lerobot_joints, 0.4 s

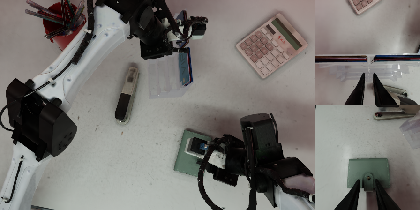R joints 25 91 40 -17 -32 -53, 237 -93 38, 5 62 -78, 99 -11 -3, 34. L joints -24 144 140 -71 18 50, 473 37 97, 8 -37 -92, -97 -24 1, 16. Camera 158 -5 817, 23 6 -97, 18 -98 -1
{"right_j1.pos": 25.0, "right_j2.pos": 91.4, "right_j3.pos": 40.0, "right_j4.pos": -17.4, "right_j5.pos": -32.4, "right_j6.pos": -52.5, "right_grip.pos": 37, "left_j1.pos": -24.4, "left_j2.pos": 144.4, "left_j3.pos": 140.0, "left_j4.pos": -71.2, "left_j5.pos": 17.8, "left_j6.pos": 50.2, "left_grip.pos": 17}

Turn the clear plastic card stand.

{"right_j1.pos": 25.0, "right_j2.pos": 93.3, "right_j3.pos": 38.8, "right_j4.pos": -13.4, "right_j5.pos": -32.4, "right_j6.pos": -52.5, "right_grip.pos": 37, "left_j1.pos": -24.4, "left_j2.pos": 144.4, "left_j3.pos": 140.0, "left_j4.pos": -71.2, "left_j5.pos": 17.8, "left_j6.pos": 50.2, "left_grip.pos": 17}
